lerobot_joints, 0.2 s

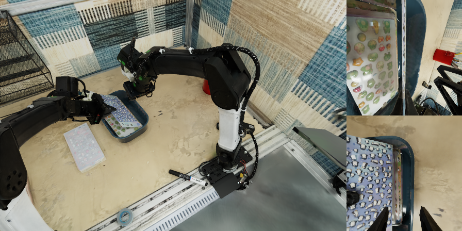R joints 27 102 83 -44 -1 19, 388 -105 125, 37 22 -90, 16 -97 -17, 45. L joints -27 112 81 -24 38 -50, 382 -2 105, 12 -75 -66, 14 -64 75, 2. Camera -136 7 701, 51 -28 -81, -49 -87 0
{"right_j1.pos": 27.1, "right_j2.pos": 102.3, "right_j3.pos": 82.5, "right_j4.pos": -43.7, "right_j5.pos": -1.4, "right_j6.pos": 19.5, "right_grip.pos": 48, "left_j1.pos": -26.5, "left_j2.pos": 112.2, "left_j3.pos": 80.5, "left_j4.pos": -23.7, "left_j5.pos": 37.9, "left_j6.pos": -49.6, "left_grip.pos": 3}

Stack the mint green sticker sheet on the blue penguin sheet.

{"right_j1.pos": 27.2, "right_j2.pos": 102.6, "right_j3.pos": 83.2, "right_j4.pos": -44.3, "right_j5.pos": -1.1, "right_j6.pos": 19.5, "right_grip.pos": 49, "left_j1.pos": -23.1, "left_j2.pos": 106.0, "left_j3.pos": 84.3, "left_j4.pos": -34.9, "left_j5.pos": 41.0, "left_j6.pos": -45.2, "left_grip.pos": 0}
